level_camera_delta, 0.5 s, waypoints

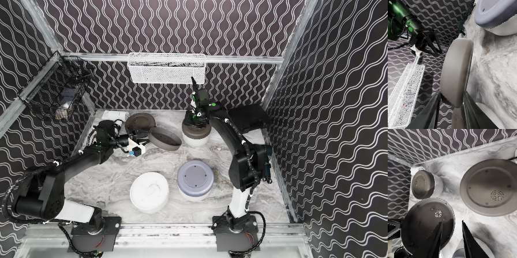R -10 659 564, -44 81 40, 90 43 12, 34. L -200 681 492, 89 24 39, -9 92 -38, 39. Camera 885, 2 78 62, 100 -3 0

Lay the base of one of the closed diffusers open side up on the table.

R488511503501501500500 L505476522549500498486
